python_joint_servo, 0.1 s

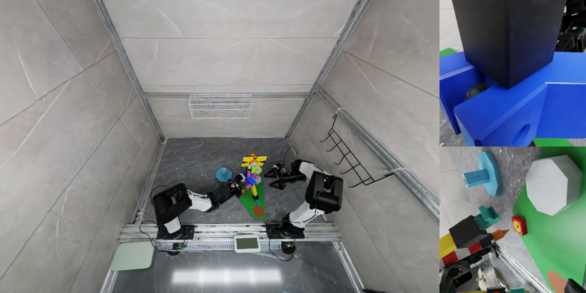R joints -19 98 58 -70 -55 -13, 261 -249 126, 9 84 -53, -24 -50 -83, 94. L joints -63 96 33 55 -9 -1, 231 -84 175, 60 -79 -13, -80 -60 0, 20. Camera -122 65 910, 65 -1 -76, -1 -100 0
right.servo_j([-0.332, 1.705, 1.008, -1.216, -0.968, -0.219])
right.gripper.move(0.094)
left.servo_j([-1.096, 1.677, 0.579, 0.964, -0.166, -0.013])
left.gripper.move(0.020)

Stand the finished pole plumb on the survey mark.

right.gripper.move(0.095)
left.servo_j([-1.095, 1.708, 0.564, 1.003, -0.163, -0.013])
left.gripper.move(0.000)
